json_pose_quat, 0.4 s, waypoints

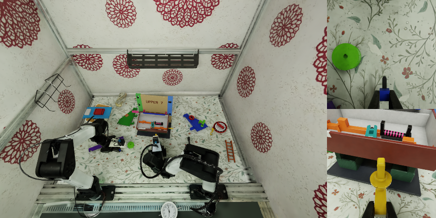R 262 -22 76, 95 8 -30, 9 -99 4, 12. L 226 220 56, -8 -49 -87, -99 15 1, 11. Camera -130 -64 879, 64 0 -77, -1 -100 0
{"right": {"position": [0.262, -0.022, 0.076], "rotation": [0.013, -0.805, -0.049, -0.592], "gripper": 0.012}, "left": {"position": [0.226, 0.220, 0.056], "rotation": [0.198, 0.631, -0.732, 0.163], "gripper": 0.011}}

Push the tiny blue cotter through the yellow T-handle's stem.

{"right": {"gripper": 0.000}, "left": {"position": [0.231, 0.220, 0.061], "rotation": [0.189, 0.631, -0.734, 0.168], "gripper": 0.000}}
